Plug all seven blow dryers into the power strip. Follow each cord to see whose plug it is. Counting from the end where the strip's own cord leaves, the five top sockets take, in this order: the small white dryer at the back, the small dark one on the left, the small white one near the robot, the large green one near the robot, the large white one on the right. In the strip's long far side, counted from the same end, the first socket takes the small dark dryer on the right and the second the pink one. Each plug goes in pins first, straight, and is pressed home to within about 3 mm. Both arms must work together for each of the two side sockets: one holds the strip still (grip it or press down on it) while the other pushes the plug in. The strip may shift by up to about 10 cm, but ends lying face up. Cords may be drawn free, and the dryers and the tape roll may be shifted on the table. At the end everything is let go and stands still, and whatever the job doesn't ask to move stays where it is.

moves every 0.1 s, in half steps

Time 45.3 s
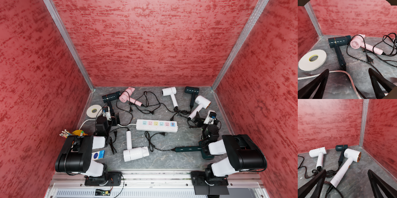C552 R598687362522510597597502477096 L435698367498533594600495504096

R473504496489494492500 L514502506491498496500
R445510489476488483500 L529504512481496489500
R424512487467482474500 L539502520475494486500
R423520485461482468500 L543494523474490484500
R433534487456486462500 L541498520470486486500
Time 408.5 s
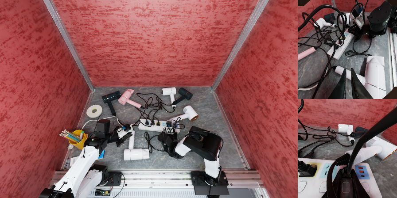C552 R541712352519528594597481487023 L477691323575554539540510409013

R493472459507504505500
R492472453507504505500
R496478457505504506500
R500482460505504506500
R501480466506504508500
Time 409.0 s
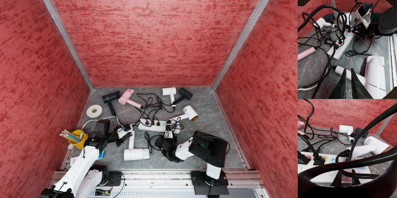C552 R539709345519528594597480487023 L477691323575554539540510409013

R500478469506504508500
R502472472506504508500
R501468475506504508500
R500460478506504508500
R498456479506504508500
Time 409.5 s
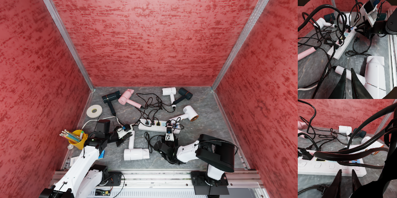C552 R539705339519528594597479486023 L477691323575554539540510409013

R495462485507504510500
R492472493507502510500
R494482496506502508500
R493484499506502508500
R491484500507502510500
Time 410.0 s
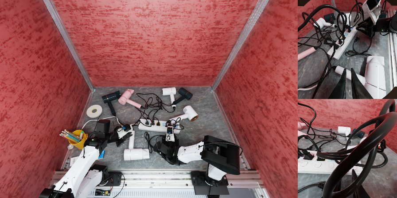C552 R540703338521528594596478485023 L477691323575554539540510409013

R488482499508502512500
R487482500507500510500
R489486501506500508500
R494490501504500507500
R496494502
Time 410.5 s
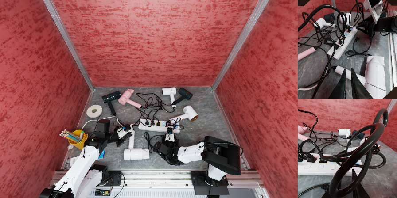C552 R539702338520526594597482484023 L477691323575554539540510409013

R496498502
hold
hold
hold
hold
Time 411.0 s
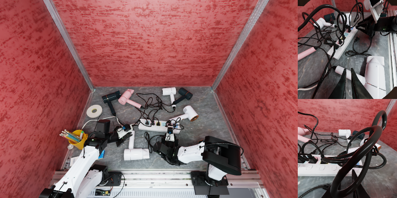C552 R539701338520526595597484484023 L477691323575554539540510409013

R476510505502498504500
R453518508503494510500
R438526515504492512493
R439530517502492513493
R457524526500492509494
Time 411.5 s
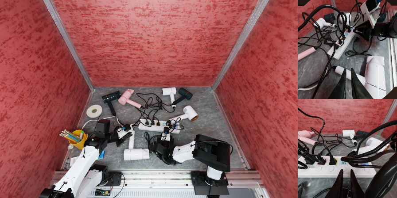C552 R530703340516524596599492486016 L477691323575554539540510409013

R471518535499492507500
R488516547497494504500
R496518558497494499500
R499518565496494497495
R497518569496492497495
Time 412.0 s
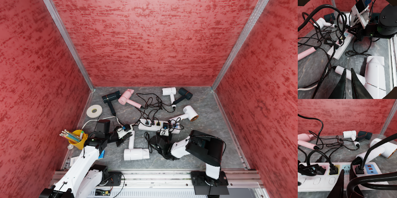C552 R530704350516523596599495484011 L477691323575554539540510409013

R502516553495490498500
R505514536495488498500
R510516520496488497500
R514518511496490496500
R522522509495492494500
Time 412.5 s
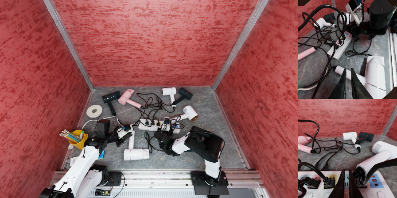C552 R532703356514523596599496486009 L477691323575554539540510409013

R524522508493492495500
R523522506493494495500
R517520503495494494500
R499516494496494496500
R491514487496494496500
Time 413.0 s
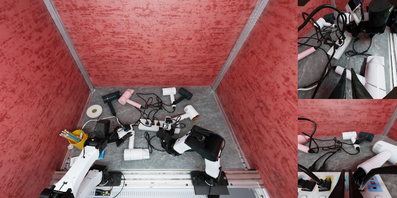C552 R534704357514523596599496487009 L477691323575554539540510409013

R487516482496496496500
R490516485496496496500
R491514487
R490512489
R487510488
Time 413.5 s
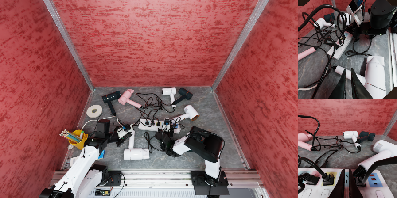C552 R532705355512524596599494489009 L477691323575554539540510409013

R485510488
R489510488
R496512491
R500512496
R503512496
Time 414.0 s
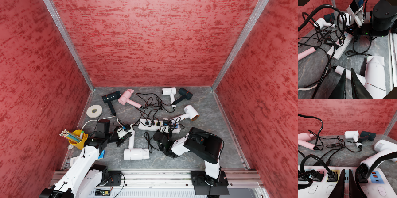C552 R530704354512524596599494489009 L477691323575554539540510409013

R501512497
R501510497
R501510497
R501510497
R499510498
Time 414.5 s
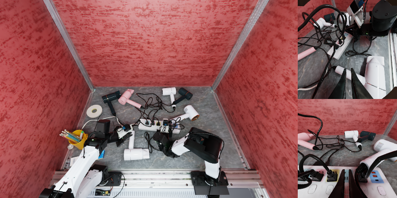C552 R530705354513524596599494488009 L477691323575554539540510409013

R499508498
R499508498
R500508500
R500506500
hold
hold
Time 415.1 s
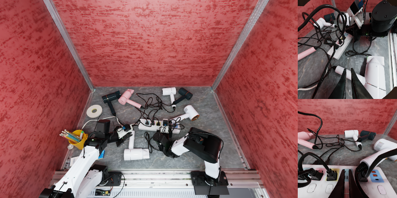C552 R530706353513525596599493489009 L477691323575554539540510409013

hold
R495496480
R489490461
R488484450
R495476451499502498500
R506472463497504495500
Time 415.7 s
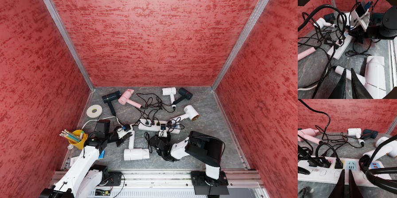C552 R526706346509527596599492493009 L477691323575554539540510409013

R512478470495502489500
R511482477491500482500
R507484479488496481500
R504484480487494478505
R503486479483490475505
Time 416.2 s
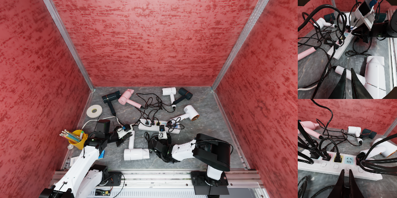C552 R526705342510532594598481496011 L477691323575554539540510409013

R499492480479488472500
R499496480476486470500
R499498480474482466500
R501498479472480463500
R501498479471480461500
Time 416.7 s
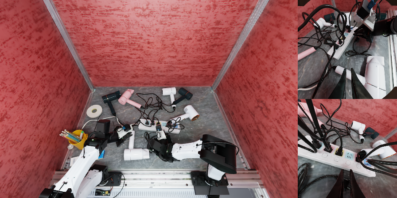C552 R526706338509544589593463508014 L477691323575554539540510409013

R499498480469480462500
R501500479468478463500
R503500479466478463500
R505500479464478464505
R504498482464478464505
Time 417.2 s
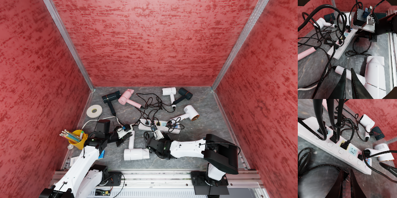C552 R524708335510558581581448528017 L477691323575554539540510409013

R505498484464478464500
R509500487461480463500
R510504488461480463500
R512508487461480462500
R514518484457478459500
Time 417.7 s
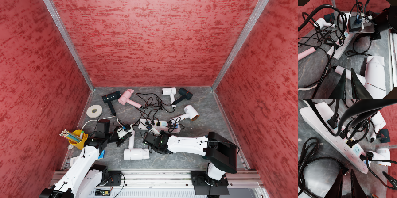C552 R522708334513572569567443548018 L477691323575554539540510409013

R516520483456478457500
R515518486455478460500
R516516487455476460500
R517514489454476463506
R517514489453478463506
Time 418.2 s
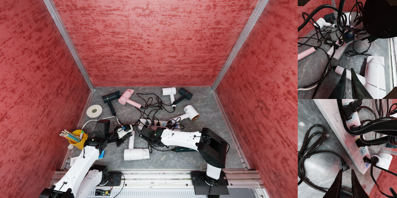C552 R520711333520582553549445568022 L477691323575554539540510409013

R516514487451478464500
R516514487448476468500
R518514487444476470500
R520512486444476472500
R519512484441476476500
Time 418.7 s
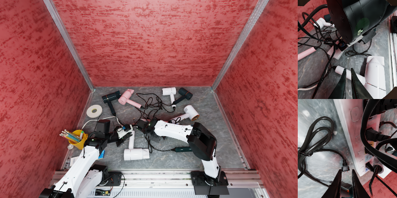C552 R519713334527590535534457584024 L477691323575554539540510409013

R519512479439476477500
R520508477453482481500
R521502476466486486500
R525498474477492489500
R520496481485494492500
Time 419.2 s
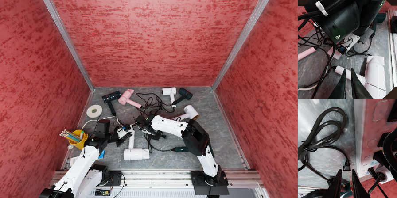C552 R519716333532593518524474594024 L477691323575554539540510409013

R517496485488496495500
R514496488490498494500
R513496491491498496500
R511496495494500496500
R505498497
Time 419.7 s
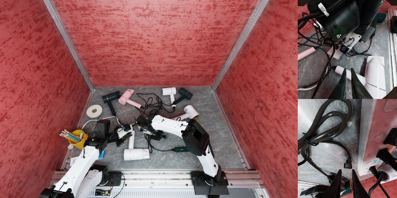C552 R521715331534593514522478595024 L477691323575554539540510409013

hold
hold
hold
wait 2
R504516507503500505500
R508530512504502507500
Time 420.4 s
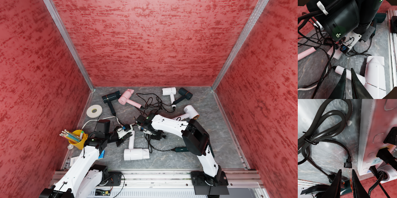C552 R522716331534593513522479595024 L477691323575554539540510409013

R510530511504502507500
R509528513504502509500
R501522515505500511500
R500520513505500511500
R498510510504500509500
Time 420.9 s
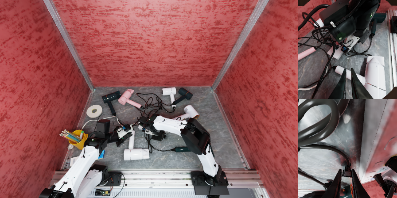C552 R524722333532594513523479595024 L477691323575554539540510409013

R498508510504500509500
R501510506504500507500
R503510505503500505500
R505510506
R504512507
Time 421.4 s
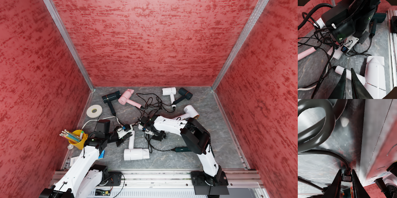C552 R524724334530594514524479595024 L477691323575554539540510409013

R504512504
R504508504
R504506503
R505506502
R505504502
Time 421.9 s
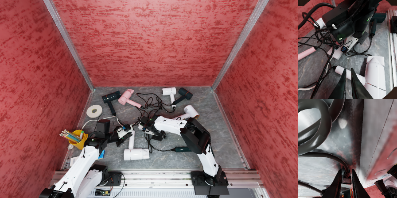C552 R524725334530594514524478595024 L477691323575554539540510409013

R506504499
R506504499
R506504499
R504504500
R504504500
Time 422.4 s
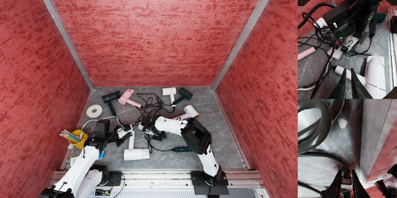C552 R524725334528595515524478595024 L477691323575554539540510409013

R504504500
R504504500
R504502500
R504502500
R504502500
R508502498
R510502497
R510502497499500498476
R510502497498500496476
R506498499501500497486
R506498499501500497486
R506498499501500497486
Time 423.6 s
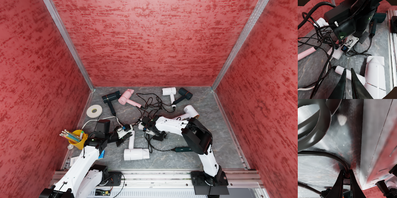C552 R524725334528595515524478595015 L477691323575554539540510409013

R506498499
R504498498
R504498498
R504498498
R504498500
R504498500
R504498498
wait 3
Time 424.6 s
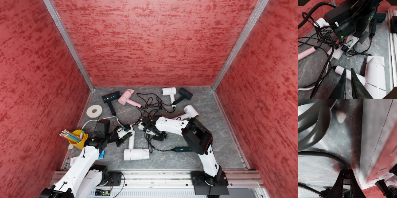C552 R525725334529595515524478594015 L477691323575554539540510409013

hold
hold
hold
hold
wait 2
R489476492
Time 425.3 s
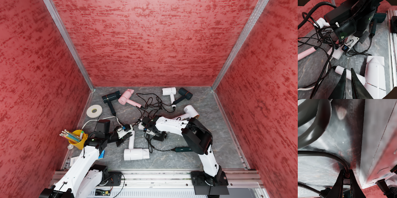C552 R526725334530594515524478595015 L477691323575554539540510409013

R485452483501502502490
R482440482517506507490
R477432485534510514490
R479434493548514520490
R479444504555516524490
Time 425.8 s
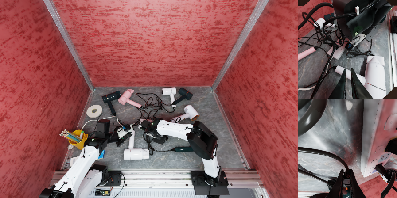C552 R526718329531592524527468591015 L477691323575554539540510409013

R479456515558518527490
R477464521561520528490
R473464522559520533490
R472460525558520540490
R470458529558522545490
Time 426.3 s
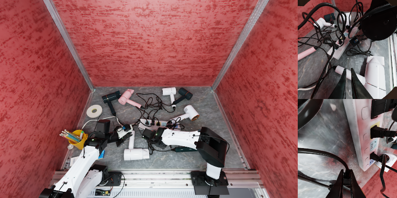C552 R528715328527585546537447576015 L477691323575554539540510409013

R467456532557522547490
R464456531556520548490
R464458531556520548490
R465454533555520551490
R463452534555520551490
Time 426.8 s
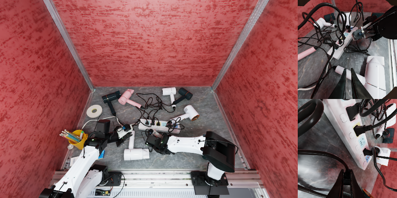C552 R529714330520574564552437557015 L477691323575554539540510409013

R463450534554520554490
R463450534554520554490
R463448534552520554490
R464446536553520556490
R464444536553520556490
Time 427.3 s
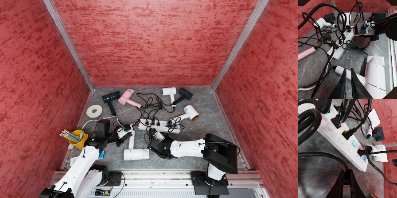C552 R530712333516561578566435537015 L477691323575554539540510409013

R463444534551520557490
R463442534551520557490
R465444533549520558490
R471448530549520558490
R472454530547520557490
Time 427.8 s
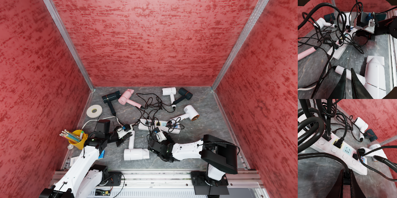C552 R529709336513547587579442519015 L477691323575554539540510409013

R474456529547522557490
R474452529548522559490
R476450528547524562490
R478448527548524563490
R480448528548526563490
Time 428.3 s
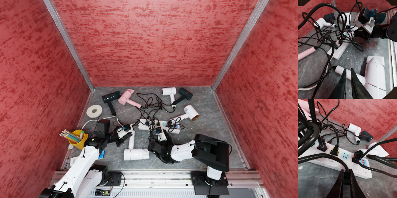C552 R529708340515532594591458500015 L477691323575554539540510409013

R484448526548526563490
R486452521539520554490
R488452515530516546490
R486454512524512539490
R485458510520508535490
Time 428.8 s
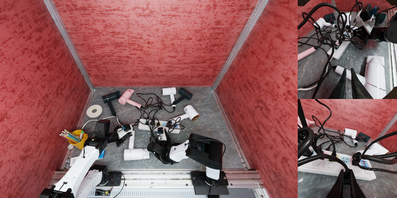C552 R529706341518523596595469490015 L477691323575554539540510409013

R483458511519508533490
R485462510518506531490
R484466508516506528490
R484470508513504525490
R485478505509502518490
